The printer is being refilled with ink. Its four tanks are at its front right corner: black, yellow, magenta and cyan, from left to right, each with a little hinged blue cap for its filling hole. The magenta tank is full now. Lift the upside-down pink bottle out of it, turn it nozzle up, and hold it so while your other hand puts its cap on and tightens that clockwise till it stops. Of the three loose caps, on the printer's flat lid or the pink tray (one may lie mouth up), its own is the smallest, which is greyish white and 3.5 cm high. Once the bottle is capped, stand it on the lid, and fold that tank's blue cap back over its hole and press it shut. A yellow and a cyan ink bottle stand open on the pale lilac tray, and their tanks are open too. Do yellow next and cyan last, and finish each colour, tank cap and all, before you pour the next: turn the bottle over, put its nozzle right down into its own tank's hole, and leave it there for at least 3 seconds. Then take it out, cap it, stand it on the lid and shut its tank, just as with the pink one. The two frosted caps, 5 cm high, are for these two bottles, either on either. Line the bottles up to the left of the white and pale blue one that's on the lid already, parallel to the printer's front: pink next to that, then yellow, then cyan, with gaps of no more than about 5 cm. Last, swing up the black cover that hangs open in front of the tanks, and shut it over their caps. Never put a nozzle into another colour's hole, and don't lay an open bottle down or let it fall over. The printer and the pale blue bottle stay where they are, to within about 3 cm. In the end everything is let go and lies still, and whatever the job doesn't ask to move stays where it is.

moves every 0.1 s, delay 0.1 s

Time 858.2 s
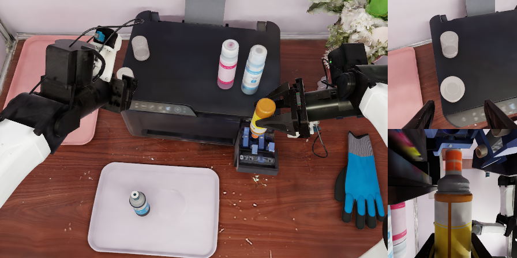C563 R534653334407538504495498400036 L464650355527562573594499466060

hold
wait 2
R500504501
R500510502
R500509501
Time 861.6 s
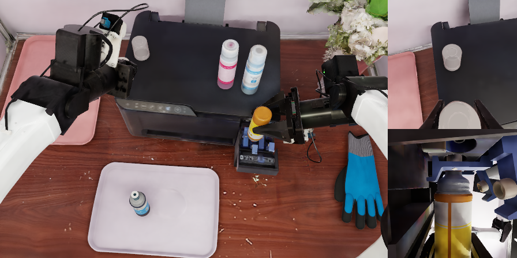C563 R534661334407537504495498400036 L467648360527562574595498468036

R500504500 L516462461499493494490
R500504500 L513462462499491493490
R500503500 L512464463499491493490
R500504500 L511464463499490493490
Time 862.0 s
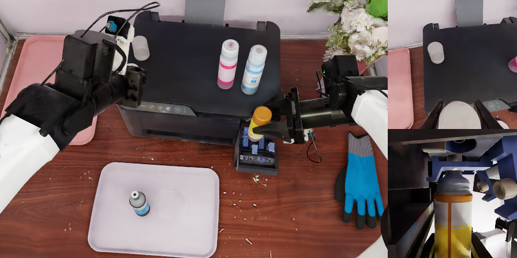C563 R534661334407536504495498400036 L474639349527561574596492471036

R500503500 L510464462499490494490
R500503500 L509465462499490494490
R500503500 L508465462499489494490
R500504500 L506466462499488494490
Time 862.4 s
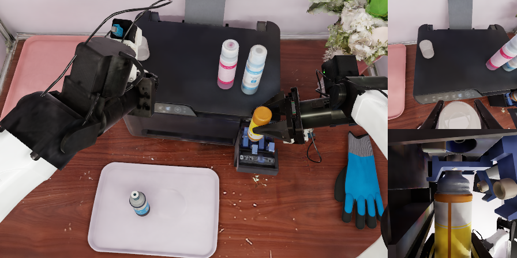C563 R534661334407536504495498400036 L481630339527560575596487476036

R500504500 L505468462498488494490
R500503500 L503469462498488494490
R500503500 L503470463498488495490
R500503500 L503474465498488496490
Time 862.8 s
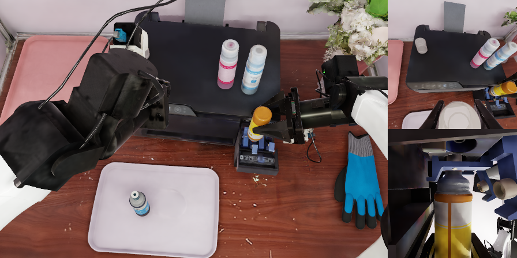C563 R534661334407536504495498400036 L487619327527558577596479482036

R500503500 L503480468497489497490
R500503500 L501487473496489499490
R500503500 L499491478497490501490
R500503500 L497492481498491501490
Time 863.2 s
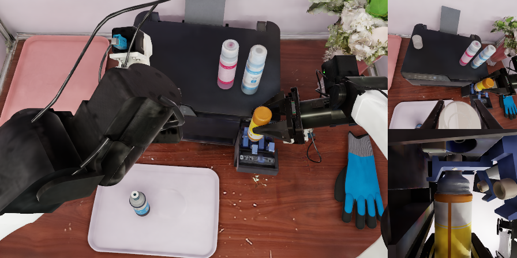C563 R534661334407536504495498400036 L492611318526557578596473488036

R500503500 L495495484498492502490
R500504500 L493496489499493502490
R500503500 L494497491499494502490
R500503500 L494497491499495502490
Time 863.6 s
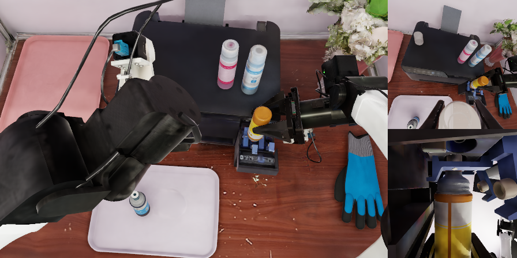C563 R534661334407536504495498400036 L493609315523558578596472493036

R500503500 L497496491500496502490
R500503500 L497496491500496502490
R500503500 L497496491500496502490
R500503500 L497496491500496502490
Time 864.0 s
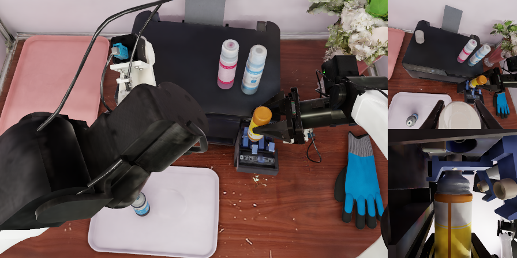C563 R534661334407536504495498400036 L494607312522558578595471495036

R500503500 L496498494500497503490
R500503500 L494499496500497503490
R500503500 L494501497500497504490
R500503500 L494500498501498503490
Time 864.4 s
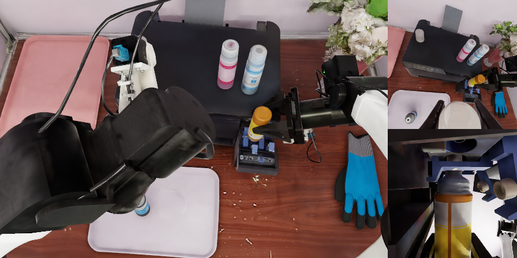C563 R534661334407536504495498400036 L494607311521558578595470496036

R500503500 L495500498501498503490
R500503500 L496500498501499503490
R500503500 L496500498501499503490
R500503500 L497500499
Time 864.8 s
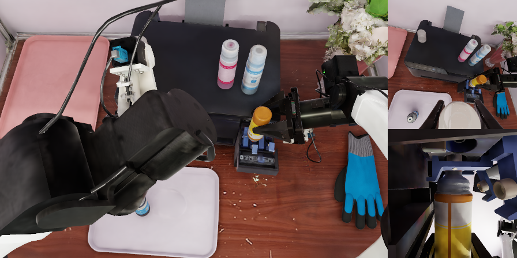C563 R534661334407536504495498400036 L493607311520558579596472497036

R500503500
R500503500
R500503500
R500503500
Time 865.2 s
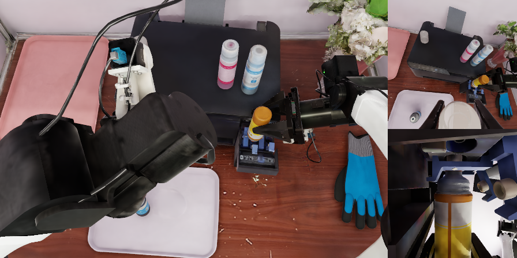C563 R534661334407536504495498400036 L492607311518558579596473497036

R500503500
R500503500
R500503500
R500503500
R500503500
R500503500
R500503500
R500503500
R500493500
R500483500
R501462498500501499490
R503441496500502499490
R514431485500510502490
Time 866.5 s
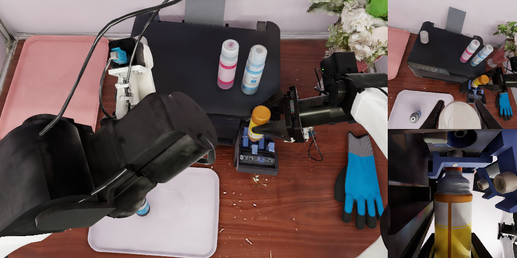C563 R533658335409541503495498400036 L492607311518558579596473497036

R524430472500517503490
R526440466499518505490
R524449471499517505490
R513467483519501501490
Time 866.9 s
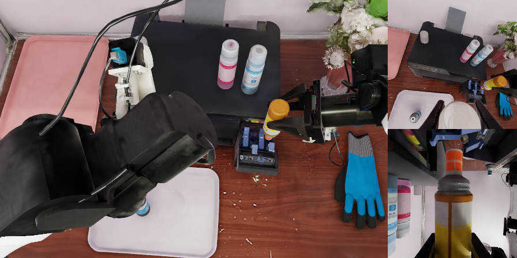C563 R541642327411542520479503402036 L492607311518558579596473497036

R506481491538487495490
R502485495557476490490
R501483495568471487490
R501483495574468486490
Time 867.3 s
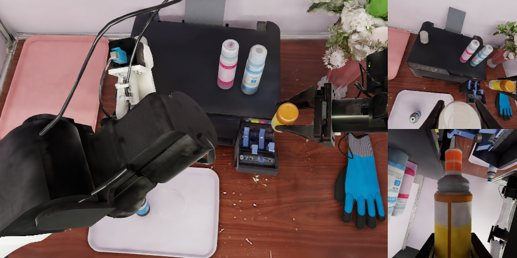C563 R541642327412542521497540408036 L492607311518558579596473497036

R501483495577467485490
R501482495579466485490
R501482495579466485490
R501481496580465484490
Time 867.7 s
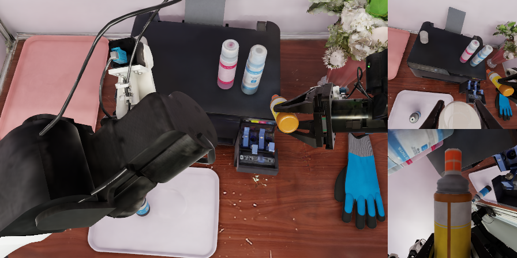C563 R541642327412543521535588468036 L492607311518558579596473497036

R501481496580465484490
R501481496581465484490
R501480496581465485490
R498481495563476489490
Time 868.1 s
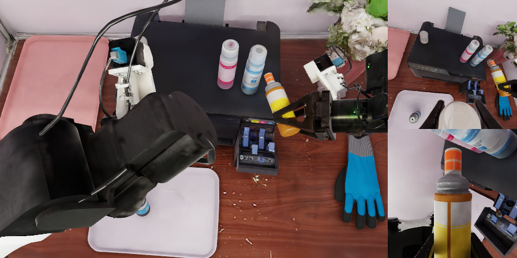C563 R541642327412543521548580537036 L492607311518558579596473497036

R494481494544487494490
R487481492534498497490
R481475491532504499490
R476472492532509500490
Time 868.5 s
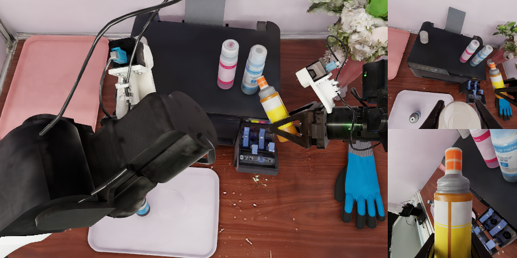C563 R538646323415545527550558564036 L492607311518558579596473497036

R477469498532512501490
R478469503532515502490
R480469506532516502490
R481467506532517502490
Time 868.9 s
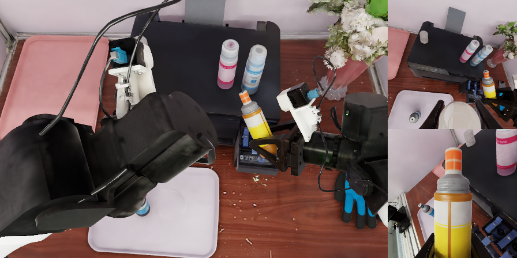C563 R529649318420541544559539571036 L493607311518558579596473497036

R482464506533518503490
R483462506533519503490
R485462506533519504490
R486460507533520505490
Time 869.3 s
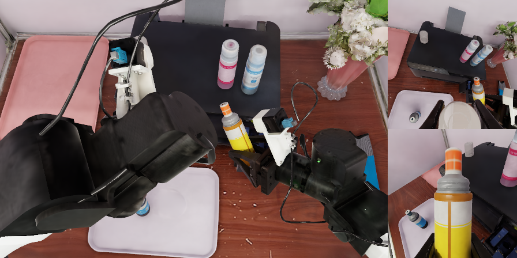C563 R520651316428535560568518571036 L493607311519558579596473497036

R488459507534521506490
R488456505534521506490
R488455506534521507490
R489455506534521508490
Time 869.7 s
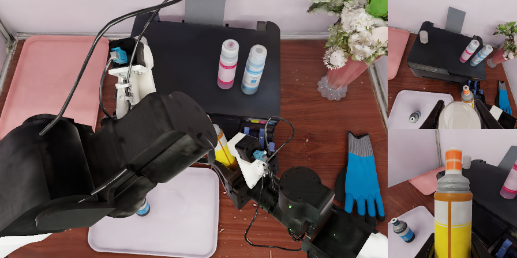C563 R511653313439520576577493564036 L493607311519558579596473497036

R490455505533520509490
R490453502533520510490
R491449500532518512490
R498448501526514514490
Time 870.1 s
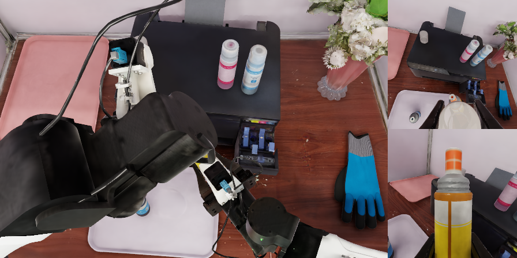C563 R504654312448505585582474551036 L493607311519558579596473497036

R501448501523513515490
R502449500521511515490
R497456497519509513490
R497459498517506512490
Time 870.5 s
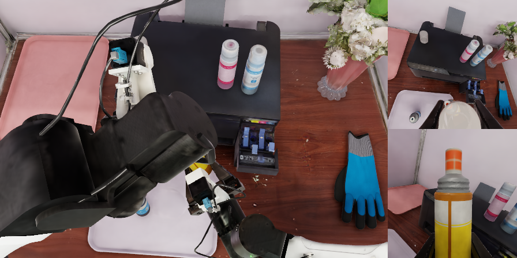C563 R501652311457491590586466538036 L493607311519558579596473497036

R498451499514505514490
R497444500512503515490
R497447499510501514490
R498458499508499512490
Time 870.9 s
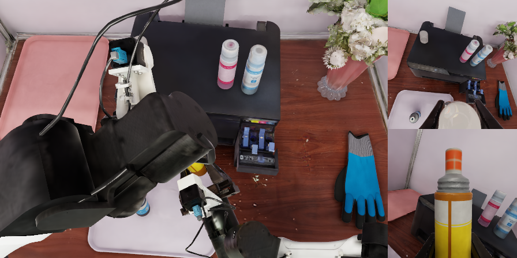C563 R500646311463481591589465529036 L493607311519558579596473497036

R500468499506499510490
R499471499505498510490
R499472499505498510490
R498472500504497510490
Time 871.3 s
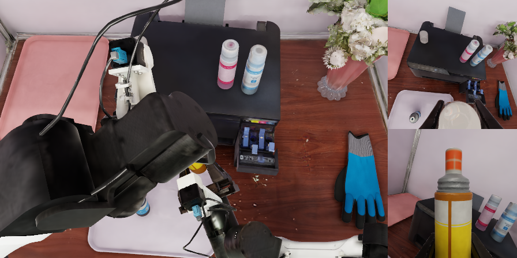C563 R501645311464480591590466528036 L493607311519558579596473497036

R498475500504497509490
R499481499503497506490
R501487499502498504490
R501492499501499503490
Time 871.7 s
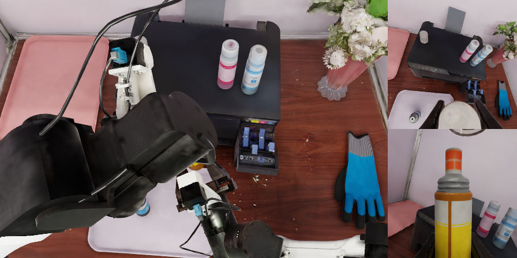C563 R500639311463475589591471529036 L493607311519558579596473497036

R500496500
hold
hold
R500502501
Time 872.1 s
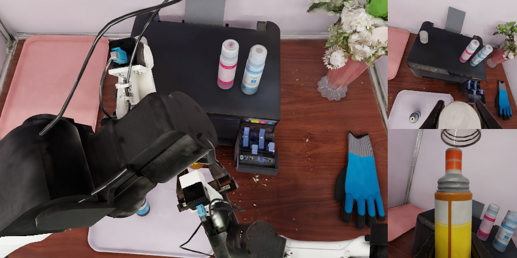C563 R500638311463474589591472530036 L493607311519558579596473497036

R500502501
R500502501
R500502501
R500502501
R500502501
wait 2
L500509499
L500518497499500499490
L502526497
L504521498501500495490
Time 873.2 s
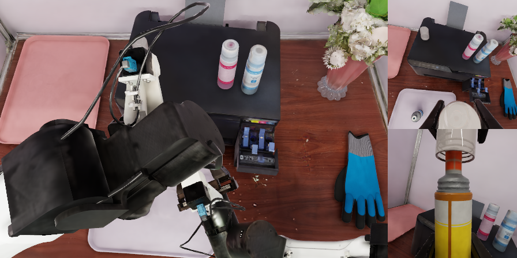C563 R500638311463474589591472530036 L494615310516561578597477498036

L502509499502499493490
L503507499502499494490
L504511499
L504514499
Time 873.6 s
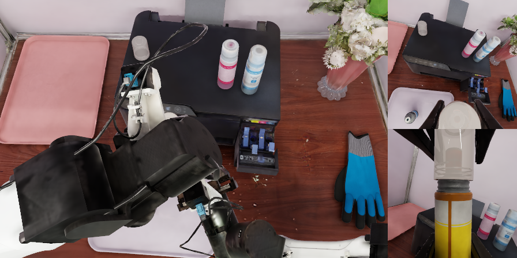C563 R500639311463475589591472530036 L495618310519558579596471499036

L503514499
R500498499 L504512499
R500497498 L504511499
R500496498 L505510499499501503490
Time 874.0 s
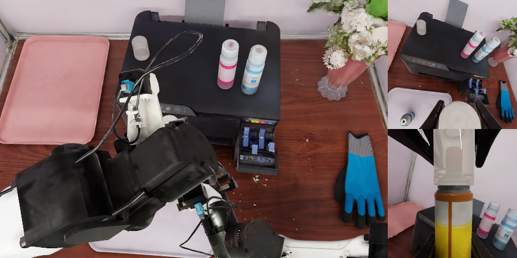C563 R500639311463475590591471529036 L494619310519557580595469499036

R500496498 L505510499499501503490
R501496499 L504510498499502503490
R501496499 L504510498499502503490
R500497499499493502490 L505509498500509503490
R498496498497487502490 L505506498502516503490
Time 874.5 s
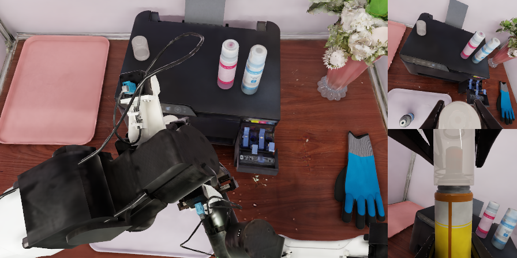C563 R500640311463476590591470529036 L494620311520556581595469498036

R496495496496480502490 L506505497504523503490
R495493495495477503490 L507502496505527503490
R495495495494476503490 L508503496505529504490
R494496494493475504490 L508505496505530506490
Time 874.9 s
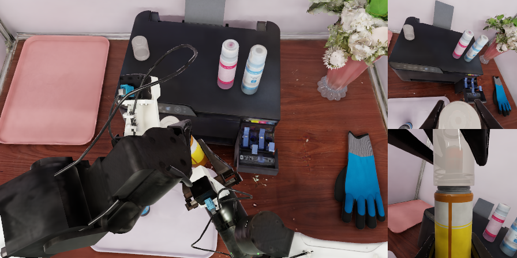C563 R500640312446481582583471548036 L495620311538549578592469475036

R494497493492475504506 L509508495506531506490
R494496492492475504500 L509510493506531506490
R494496490492474504500 L509510492506532506490
R495495490492475504500 L509507491506532505490
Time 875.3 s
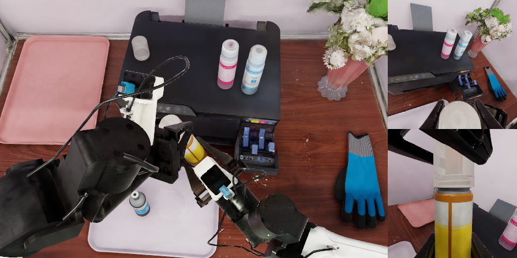C563 R499641312431487572572475565036 L496621311554545571584472454036

R495495490492475504500 L508506490507532505490
R494494489493475504500 L506504489507531504490
R494492488493475503500 L505501488508531503490
R494489488494475504500 L505499487508531502490
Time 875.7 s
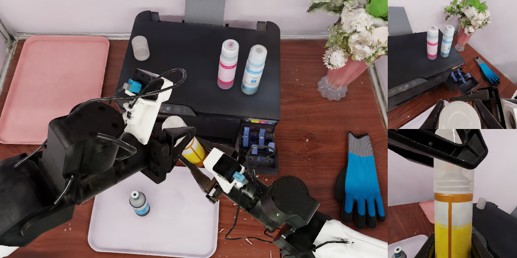C563 R499643312418492556557483580036 L498623311569544557570477432036

R494487488494475503500 L503495487509531501490
R494487488494474503500 L502493486509531501490
R494489489494474503500 L501493487509531501490
R494491490494475502500 L501494488508530501490
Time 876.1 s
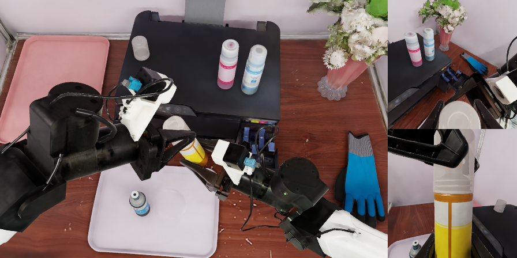C563 R498642310407494535535491593036 L499621310584539537546484413036

R495492491496482502500 L500496489506522501490
R496491490498488502500 L500495488504515501490
R497491492500493502500 L499496489502509501490
R497491495501496502500 L498496491501506500490
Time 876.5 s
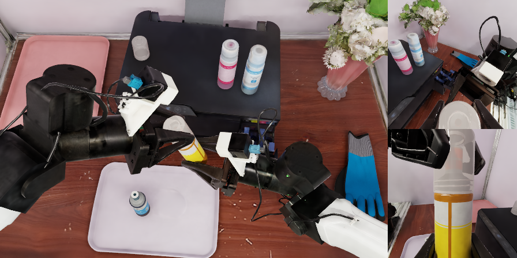C563 R498642309403494525526495597036 L499621309588539528535487407036

R497492497501497502500 L498496494501504500490
R497492498 L498497495500504500490
R498492499 L498497496
R498494500 L499498497
